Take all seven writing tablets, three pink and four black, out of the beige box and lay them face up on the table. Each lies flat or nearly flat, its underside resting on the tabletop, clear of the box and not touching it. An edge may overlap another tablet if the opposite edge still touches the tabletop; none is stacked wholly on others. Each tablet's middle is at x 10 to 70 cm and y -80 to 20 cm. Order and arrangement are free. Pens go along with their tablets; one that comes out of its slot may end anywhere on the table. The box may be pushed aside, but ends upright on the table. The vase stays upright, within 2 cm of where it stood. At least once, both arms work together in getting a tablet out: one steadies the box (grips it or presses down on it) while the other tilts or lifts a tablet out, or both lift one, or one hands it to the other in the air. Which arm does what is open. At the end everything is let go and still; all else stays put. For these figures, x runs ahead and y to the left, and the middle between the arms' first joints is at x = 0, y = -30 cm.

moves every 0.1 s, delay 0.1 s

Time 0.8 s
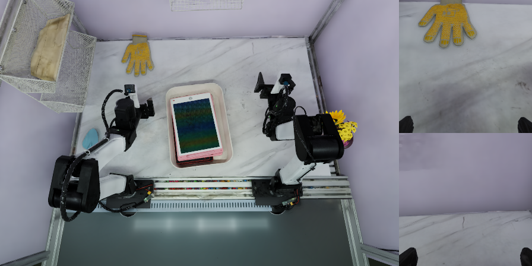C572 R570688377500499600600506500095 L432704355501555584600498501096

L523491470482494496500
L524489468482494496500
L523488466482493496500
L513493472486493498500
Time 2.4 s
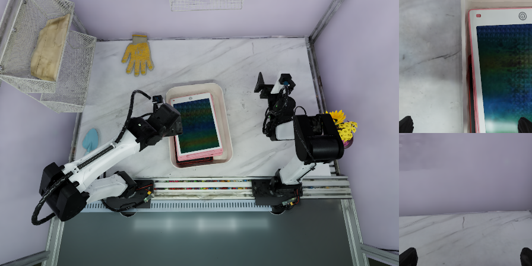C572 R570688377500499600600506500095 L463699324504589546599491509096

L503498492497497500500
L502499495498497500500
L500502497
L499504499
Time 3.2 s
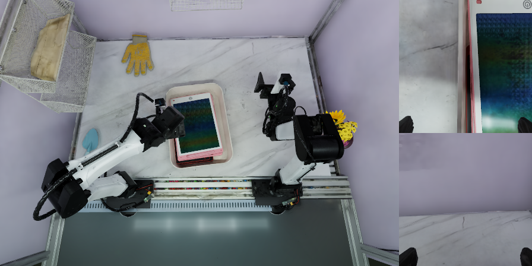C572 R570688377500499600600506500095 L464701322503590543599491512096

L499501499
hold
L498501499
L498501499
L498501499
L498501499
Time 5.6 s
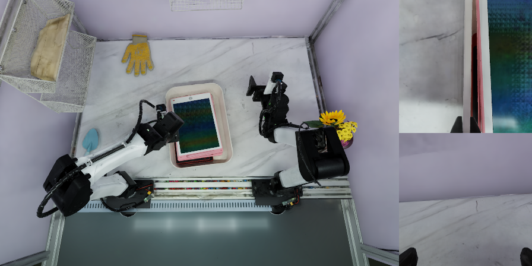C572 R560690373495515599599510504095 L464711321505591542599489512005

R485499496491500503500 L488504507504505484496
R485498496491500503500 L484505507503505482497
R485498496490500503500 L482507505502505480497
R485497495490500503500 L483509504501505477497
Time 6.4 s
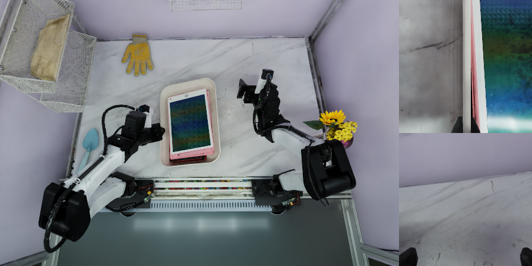C572 R549691370490534594598517505095 L456714324546577544585447502004

R485496492490500503500 L496507499500502486497
R484495491491500503500 L499504500500501492497
R484494491491500503500 L500503500500501496497
R484494490490500503500 L498504500
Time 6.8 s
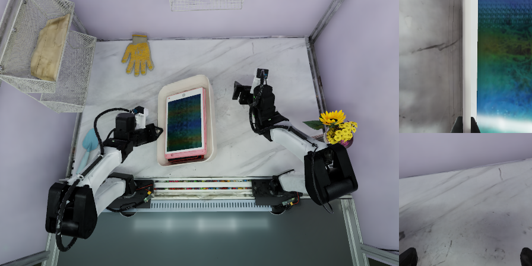C572 R544691367487543589598520505095 L455715324557570544577436501004

R484493490490501503500 L496502501500502500497
R484493489490501503500 L494502502500504503497
R483493488489501503500 L491502503499505506497
R483493487489501503500 L489501503499507509497
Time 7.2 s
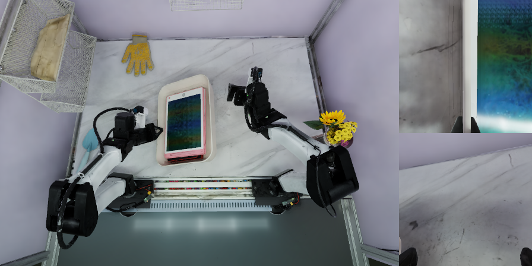C572 R537691363483553583597523504095 L454715325558570543577436500004

R483493486489501502500 L486500503499508512497
R483494485489501502500 L484499504500508513497
R483494484488501502500 L483499504500509515497
R483495484487501502500 L482498504501509516497
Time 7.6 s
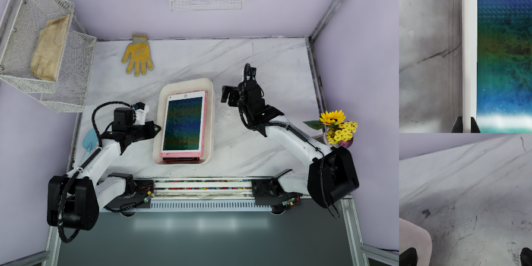C572 R530689359480561577596527503095 L452714326554575538583445492004

R483496483486500502500 L482497504501508518497
R482499482485500502500 L482497504502507518497
R480503481484500501500 L484497504502506518497
R478504479483499501500 L486497504503506519497
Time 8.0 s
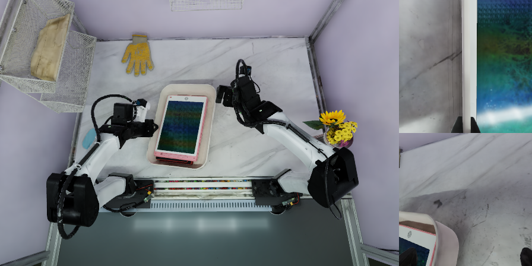C572 R525686356478567571595530501095 L449713327546581535589457483004

R478503478483499501500 L488497503504505521497
R479502477483499502500 L490497503504504522497
R478502477484499502500 L492498502505501522497
R478502476483499501500 L492499501505500522497
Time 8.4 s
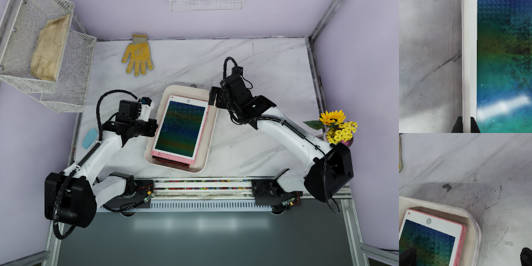C572 R517686351475576560595532499095 L450712328535587535593472476004

R478502476483499501500 L490507501504498517497
R478501476483500501500 L489514501502498512497
R479501475483500501500 L488513501501498508497
R479501474483500500500 L489513501501498507497
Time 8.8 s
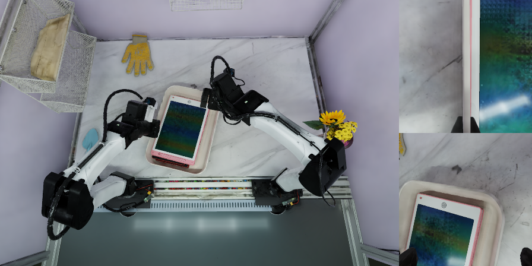C572 R509685345472583549594534496095 L450711328526589538595483475004

R479502474483499500500 L489513501500498507497
R479502474483499500500 L489513501500498507497
R479503473482499499500 L489513501500498507497
R479503473482500499500 L489513501500498507497
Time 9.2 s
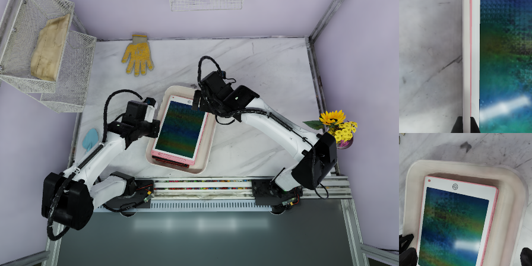C572 R501684339470588537593536492095 L450711328525589538595483475004

R479504473482500498500 L489513501500498507497
R480505472482500498500 L489513501500498507497
R480508473483500497500 L489513501500499507497
R481511473483500496500 L489513501500498507497
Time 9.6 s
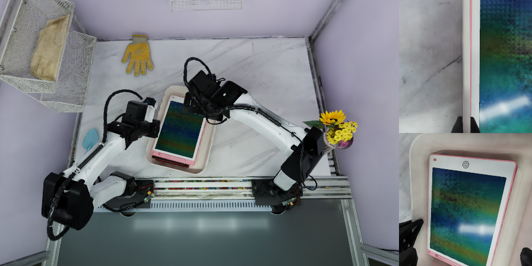C572 R493684334468592524593535488095 L450711328525589538595484475004

R481513475483500494500 L489513501500498507497
R483514477484500494500 L489513501500499507497
R489511481487500495500 L489513501500498507497
R495513484491500494500 L489513501500498507497
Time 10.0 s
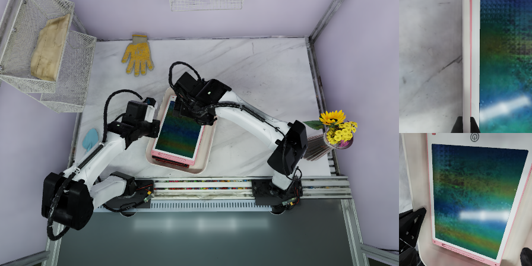C572 R485688328471595510594530484095 L450711328525589538595484475004

R499513489493500493500 L489513501500498507497
R498514492495500493500 L489513501500498507497
R500511494496500494500 L489513501500499507497
R501510494497500495500 L489513501500498507497
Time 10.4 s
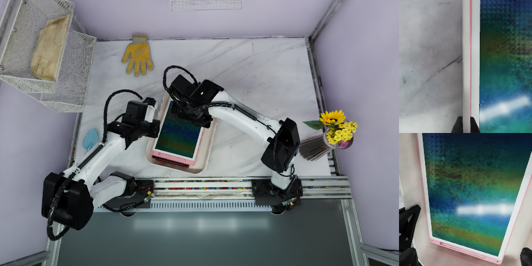C572 R484691326474596506595527482095 L450711328525589538595484475004

R501509495498500495500 L489513501500498507497
R500510496498500495500 L489513501500499507497
R500513497498500494500 L489513501500499507497
R500512498498500494500 L489513501500499507497
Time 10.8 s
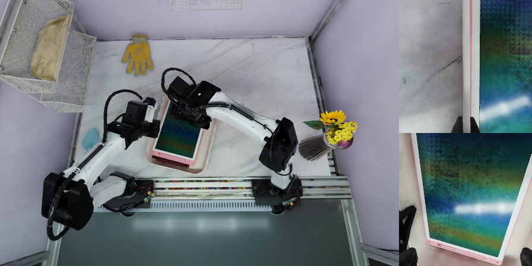C572 R483693326476597505595525482095 L450711328525589539595484475004

R501508498499500495500 L489513501500498507497
R502504498499500495500 L489513501500499507497
R503502498500500496500 L489513501500498507497
R503503498500500496500 L489513501500498507497
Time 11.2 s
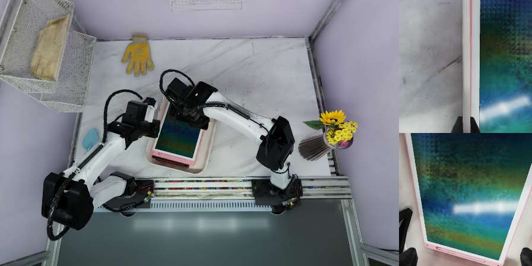C572 R482695326477597504595523481095 L450711328525589539595484475004

R504504497499500496500 L489513501500498507497
R503504498499500496500 L489513501500499507497
R503503498499500497500 L489513501500499507497
R502501499 L489513501500498507497
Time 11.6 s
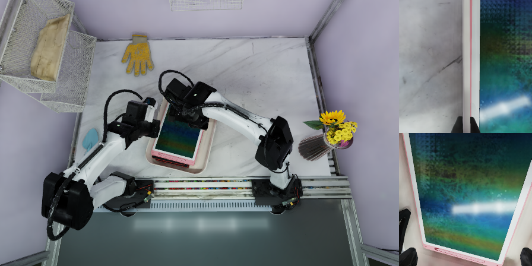C572 R483696326479598504596521481095 L450711328525589539595484475004

L489513501500498507497
L489513501500498507497
L489513501500499507497
L489513501500499507497
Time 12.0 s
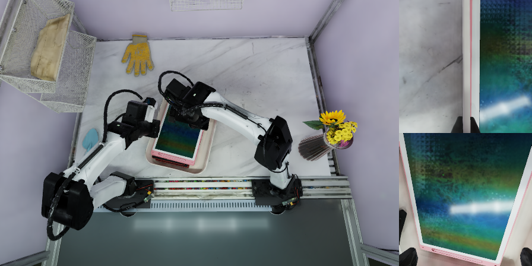C572 R483696325480598503596520481095 L450711328525589539595484475004

L489513501500498507497
R511507498500503500500 L495512500500499503497
R522515496500507500500 L500512500500500500497
R523525496500506500500 L500512500
R515523500502505503500 L500512500
R502524508504503506500 L500512500
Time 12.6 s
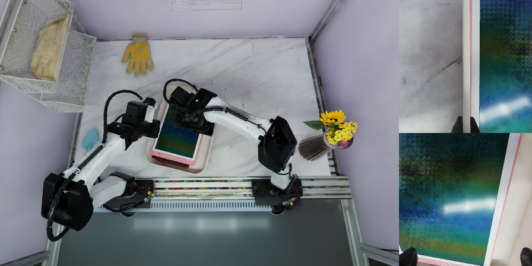C572 R489704321486599500597514478095 L450711328526588539595484475004

R499529509504502506500 L500512500
R498528509504502506500 L500512500
R497527508504502505500 L500512499
R497523508503501505500 L500512499
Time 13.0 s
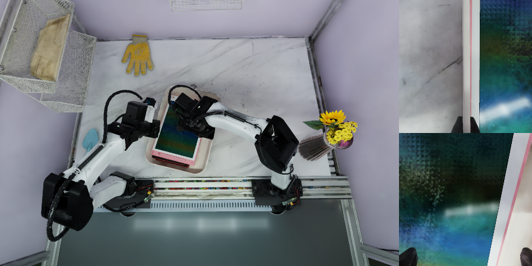C572 R490714322483599502596517477095 L450711328526588540595484475004

R498520507503501505500 L499512499
R500516506502501504500 L499512499
R502512505501501503500 L499512499
R502507504 L499512499
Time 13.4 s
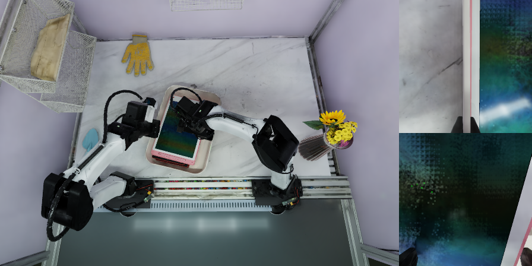C572 R488718323480598505595521477095 L450711328526588540595484475004

R503506503 L499512499
R504506502500501502500 L499512499
R504506501 L499512499
R501504501499501503500 L499512499
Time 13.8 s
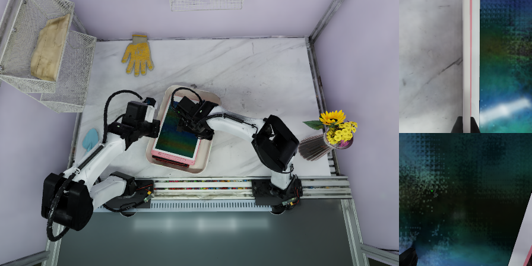C572 R488719324477597506594524477095 L450711328526588540595484475004

R501503500500500502500 L499512499
R500503500500500502500 L499512499
R499502500 L499511499
R497501500500500502500 L499511499
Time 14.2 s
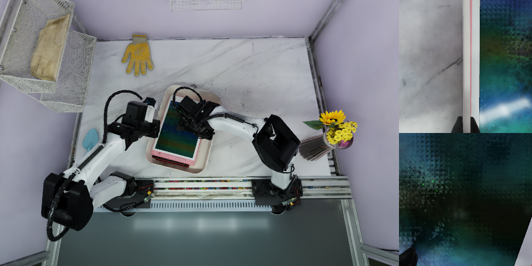C572 R487719324474596506594526476095 L450711328526588540595484475004

R494501500 L499511499
R489498501501499504500 L499512499
R485495502501499506500 L499512499
R482493503502498508500 L499512499
R482493504502499507500 L499511499
R481492505502499508500 L499511499
R478490506503499509500 L499511499
R476488506503498511500 L499512498
R474486507504498512500 L499512499
R472484508504498512500 L499512498
R472484508504498513500 L499512498
R472484508504498513500 L499512498
R472484507504498512500 L499512498
R472485507504498512500 L499512498
R473485507504498512500 L499512498
R473485507504498512500 L499512498
R473485507504498512500 L499512498
R474485507504498512500 L499512498
R474485507504498512500 L499512498
R472481508504498513500 L499512498
R471478508504498513500 L499512498
R470474508505498515500 L499512498
R469469509505497516500 L499512498
R468463509506497518500 L499512498
R467457509507497520500 L499512498
R465451510508497523500 L499512498
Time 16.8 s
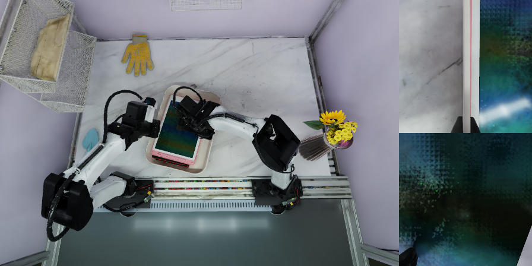C572 R487719324474596506593527476095 L450711328526588540595484475004

R464444510509496526500 L499512498
R464438510510496530500 L499512498
R465436510511496532500 L500512497
R467438509511496533500 L500512497
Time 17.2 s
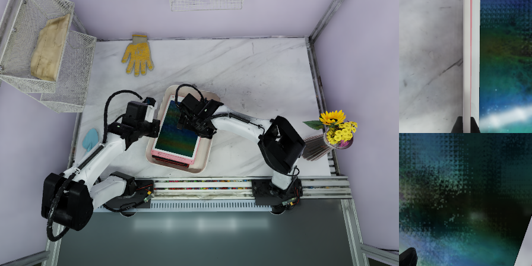C572 R486713325466594507590535476096 L450711329525588541595484475004

R469441509511496532500 L500512497
R470442509512496532500 L500512497
R471442509512496532500 L500512497
R473442509512496532500 L500512497
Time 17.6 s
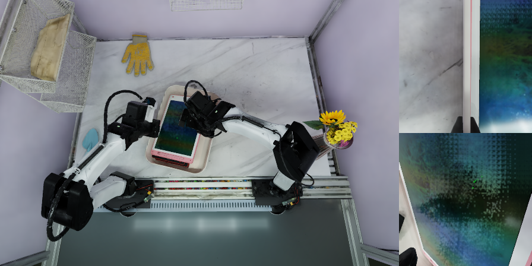C572 R486705325452587511584549477096 L450711329525588541595484475004

R474442509512497532500 L500512497
R476443509512497531500 L500512497
R478444508513497531500 L500512497
R480446508513497531500 L500512497
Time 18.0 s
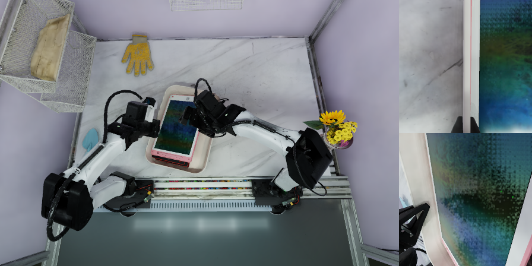C572 R485699325440579514576562479096 L450711329525588541596484475004

R482447508512498530500 L500512497
R485451508512498528500 L500512497
R488455507511499526500 L500512497
R492463506510500522500 L500512497
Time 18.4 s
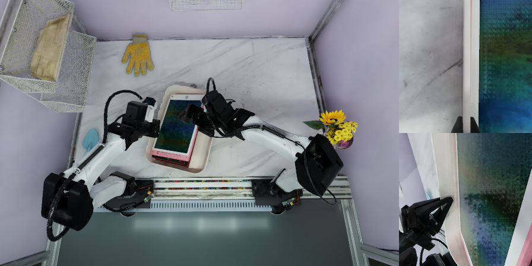C572 R484693325427566517563575482096 L450711329525588541596484475004

R496471505509501519500 L500512497
R498477505507501515500 L500512497
R499482505506502512500 L500512497
R497486506505502508500 L500512497
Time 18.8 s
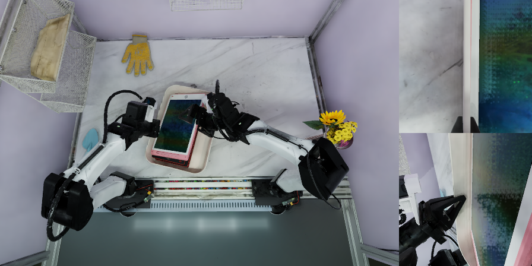C572 R484691325420557519554582484096 L450711329525588541596484475004

R495488507505502506500 L500512497
R495488507505502505500 L500512497
R493490507505501504500 L500512497
R491492506505501504500 L500512497
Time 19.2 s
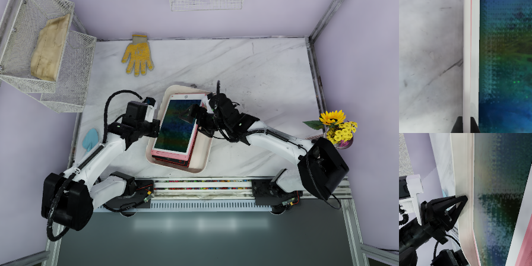C572 R484691325419555519553583483096 L450711329525588541596484475004

R489494506504500503500 L500512497
R487494506504500503500 L500512497
R488492506504500503500 L500512497
R489487506505500504500 L500512497
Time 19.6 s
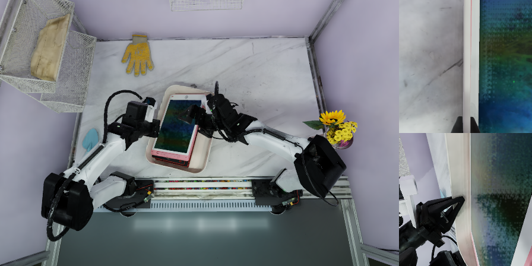C572 R483694325419556518554582482096 L450711329525588541596484475004

R490483507506501504500 L500512497
R491482507506501505500 L500512497
R491482507506501505500 L500512497
R491483507506501505500 L500512497
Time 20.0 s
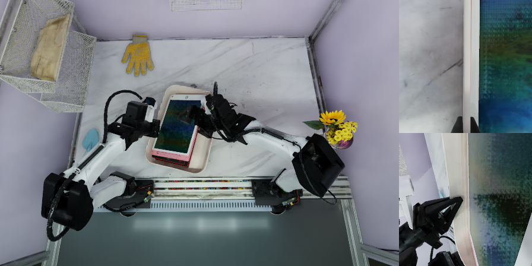C572 R482694325420557518554582482096 L450711329525588541596484475004

R492483507506501504500 L500512497
R494487506505501503500 L500512497
R497491506504501502500 L500512497
R499494505503501502500 L500512497
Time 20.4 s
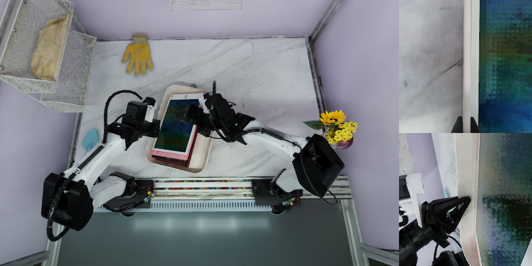C572 R480691325418554519552584485096 L450711329525588541596484475004

R501496505 L500512497
R501497504 L500512497
R501497504 L500512497
R501498503 L500512496
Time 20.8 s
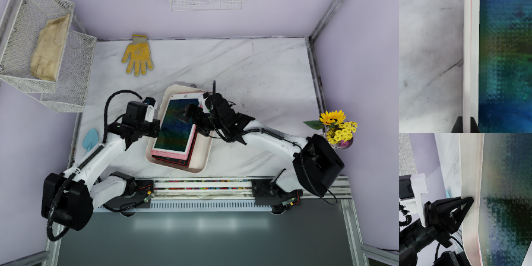C572 R480690326417553520551585486096 L450711329525588541596484475004

R501499502 L500512496
L500512496
L500512496
L500512496
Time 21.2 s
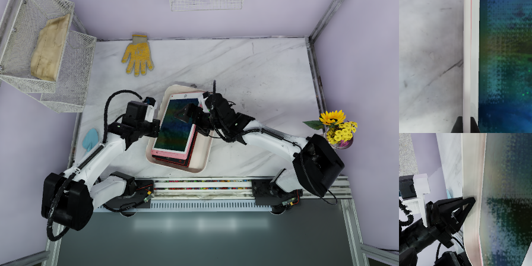C572 R480690326417552520550585486096 L450711329525588541596484475004

R507510498500500499460 L500512496
R513520497500500499460 L500512496
R516527496500500499460 L500512496
R518534494498500498460 L500513496497501501497
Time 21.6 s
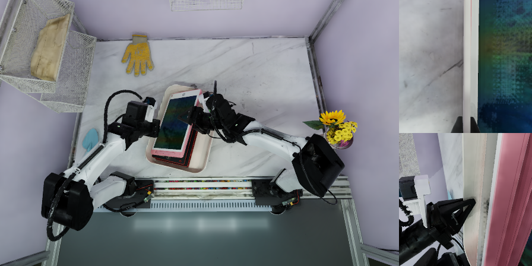C572 R481693326417551522550586487047 L450711329525588541596484475004

R513527494498500498460 L500513496497501501497
R508518495499499499472 L500512496497501501497
R503511496499498500484 L500512496
R500508497499498500484 L500512495497501501497
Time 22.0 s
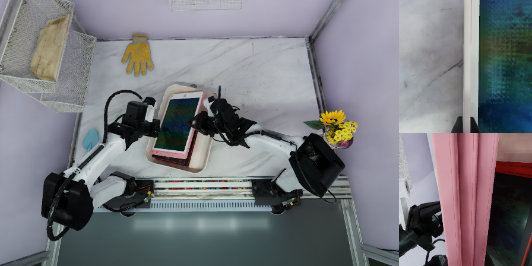C572 R484698326418553522551585486016 L450711329525587541596484475004

R500507496499498500484 L500512495497501501497
R500507496 L500512495497501501497
R500505497 L500512495497501501497
R500505497 L500512495497501501497
R504499496 L500512495497501501497
R508493495 L500512495497501501497
R515476493499498497490 L500512495497501501497
R522460490498498494490 L500512495497501501497
R522451490497498494490 L500513495497501501497
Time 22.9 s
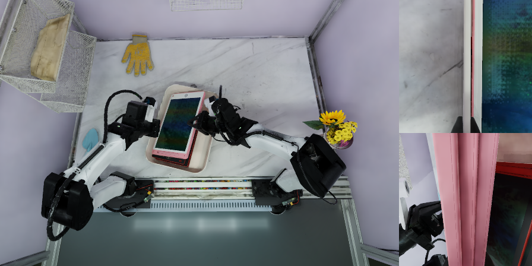C572 R487697326420555522553583485016 L450711329525587541596484475004

R517445491498498496490 L499513495497501501497
R512445492499498498490 L499513495497501501497
R511447491499498498490 L499512495497501501497
R511449490 L499512495497501501497
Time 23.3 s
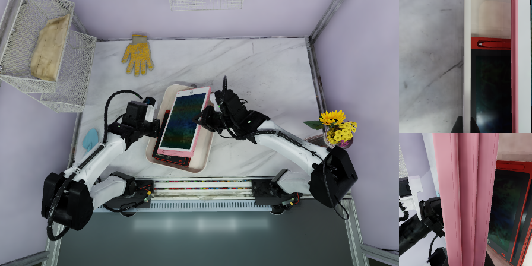C572 R492684325424562520560578483016 L450711329525587542596484475004

R511449491499498499490 L499512495497501501497
R511447491499498499490 L499512495497501501497
R510446491 L499513495497501501497
R508457491 L499513495497501501497
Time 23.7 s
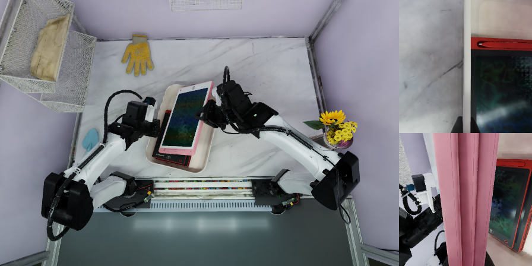C572 R494673325427566519563575483016 L450711329526587542596484475004

R507470490 L499512495497501501497
R506481489 L499512494497501501497
R505483490 L499512494496501501497
R503480492501499503490 L499512494496501501497
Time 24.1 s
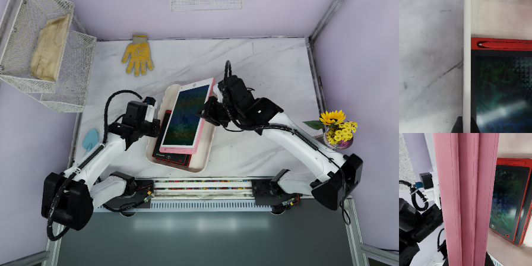C572 R495671324428567519565574482016 L450711329526587542596484475004

R502478493502499504490 L499513494496501501497
R501477495502499505490 L499513494496501501497
R499480496502499505490 L499512494496501501497
R498488498501499504490 L499512494496501501497
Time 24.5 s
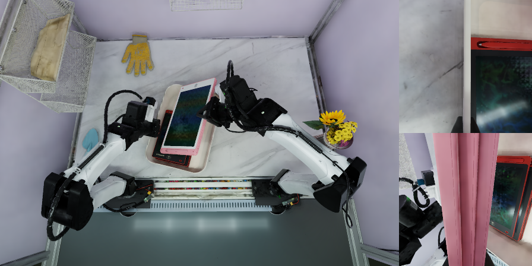C572 R496668323428566519564575483016 L450711329526587542596484475004

R498497498 L499512494496501501497
R498503498 L499512494496501501497
R498504499 L499513494496501501497
R498504500 L499513494496501501497
